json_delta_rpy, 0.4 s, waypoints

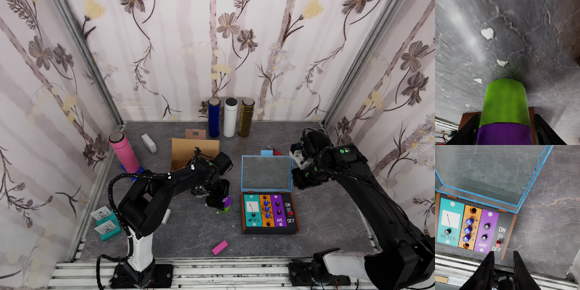R 252 -239 211, 23 6 -97, 25 -97 0, 23. L 257 19 48, -10 -35 -93, 96 -27 0, 61. Camera -116 62 882, 62 -2 -78, -1 -100 1

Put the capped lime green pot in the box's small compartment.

{"right": {"position": {"x": -0.9, "y": 0.5, "z": -0.1}, "rotation": {"roll": 0.1, "pitch": 0.1, "yaw": -0.1}}, "left": {"position": {"x": -0.4, "y": 0.7, "z": -0.5}, "rotation": {"roll": 0.1, "pitch": 0.1, "yaw": 0.1}, "grip": 0.42}}
